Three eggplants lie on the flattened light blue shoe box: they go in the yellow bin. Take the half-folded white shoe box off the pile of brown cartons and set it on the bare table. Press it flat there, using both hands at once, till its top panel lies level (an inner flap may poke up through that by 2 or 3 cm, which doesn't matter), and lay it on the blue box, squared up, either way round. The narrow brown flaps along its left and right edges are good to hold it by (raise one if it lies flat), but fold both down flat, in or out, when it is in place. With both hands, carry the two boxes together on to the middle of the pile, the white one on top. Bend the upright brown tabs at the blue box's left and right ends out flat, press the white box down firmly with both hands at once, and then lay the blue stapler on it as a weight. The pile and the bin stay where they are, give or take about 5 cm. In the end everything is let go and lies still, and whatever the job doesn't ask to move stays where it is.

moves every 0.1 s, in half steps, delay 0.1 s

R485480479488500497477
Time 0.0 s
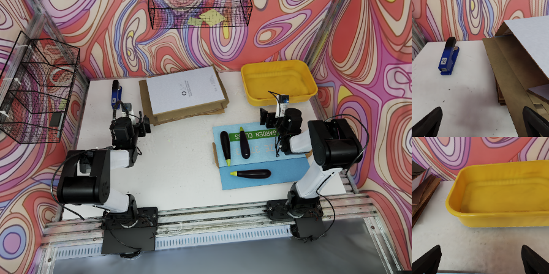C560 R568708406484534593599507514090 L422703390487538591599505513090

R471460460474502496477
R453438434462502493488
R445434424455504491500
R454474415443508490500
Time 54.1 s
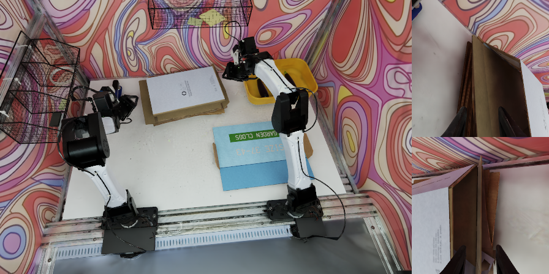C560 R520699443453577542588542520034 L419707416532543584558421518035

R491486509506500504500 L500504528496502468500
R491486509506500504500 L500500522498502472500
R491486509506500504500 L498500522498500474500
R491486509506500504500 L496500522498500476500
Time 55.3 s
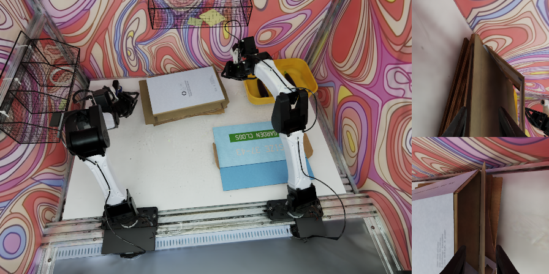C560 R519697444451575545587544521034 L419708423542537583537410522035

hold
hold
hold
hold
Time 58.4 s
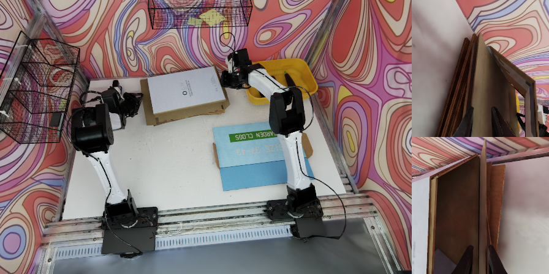C560 R514710443453576545588543521003 L425712426539537584537410523001

R492502497 L518502495500506498500
R496500500 L504502496
R496500500 L500502496
R496500500500500502496 L498502496498500500496
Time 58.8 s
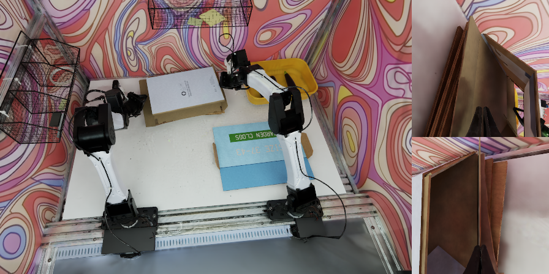C560 R514711443453576545588543521003 L428712426542537583537410521001

hold
hold
hold
hold
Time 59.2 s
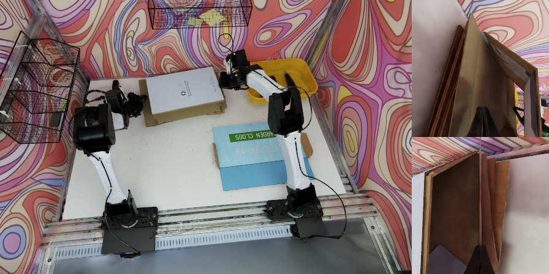C560 R513711443452575545588543521002 L428712425542537583537410522000

hold
hold
hold
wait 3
L498496502
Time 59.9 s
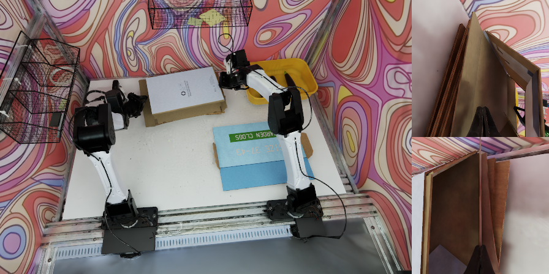C560 R513711443452575545588543521002 L428713425542538582537410522000

L498496502
L498496502
L498496502
L500496502
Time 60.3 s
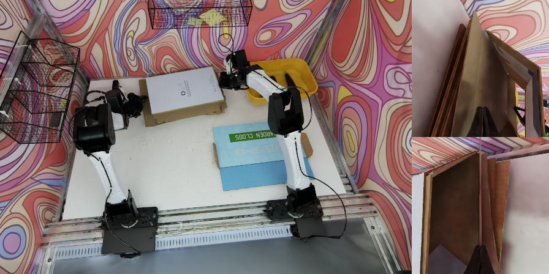C560 R513711443452575545587544521002 L428713425542538582537410522000

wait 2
L486494495506508498500
L473492490512518499500
L459496491514514501534
L456502497514510505534
